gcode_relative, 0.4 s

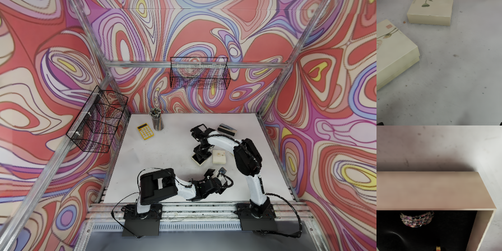R 293 -17 42, -16 15 -98, -72 -69 1, 2. L 171 -127 63, 59 -63 -51, -75 -67 -3, 91. Camera -112 67 907, 63 -1 -78, -1 -100 0

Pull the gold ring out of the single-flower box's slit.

T1 G91 G1 X0.0 Y0.0 Z0.0 A0.0 B0.0 C0.0 S0.0
T2 G91 G1 X0.4 Y-0.1 Z-0.6 A-0.1 B0.1 C-0.2 S91.4
